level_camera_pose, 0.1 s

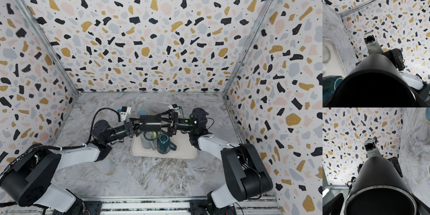R -3 556 372, -100 0 8, 0 100 -1, 93. L -64 563 368, 94 -8 34, 3 -95 -31, 80. Camera 792, 1 77 64, 100 -2 0
R499639343400500508500600499093 L484641342594492534503405469080

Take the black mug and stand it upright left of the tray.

R500640343400501508500600499095 L483640342593490534502405468038
